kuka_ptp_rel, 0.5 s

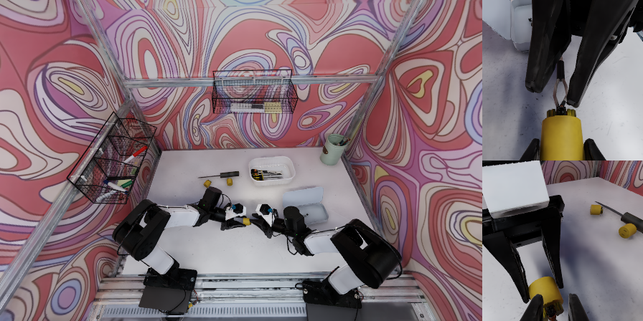R joints 40 90 19 51 -29 -10, 231 -8 108, 33 90 -29, 94 -35 0, 19. L joints -28 91 32 10 49 42, 228 37 77, 4 -88 -48, -100 -3 -4, 31. Camera -134 -10 897, 65 8 -75, 9 -100 -3

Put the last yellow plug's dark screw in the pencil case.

R: PTP_REL {A1 0.50, A2 2.66, A3 0.13, A4 2.66, A5 0.40, A6 0.24}
R: GRIP(19.6)
L: GRIP(0.0)
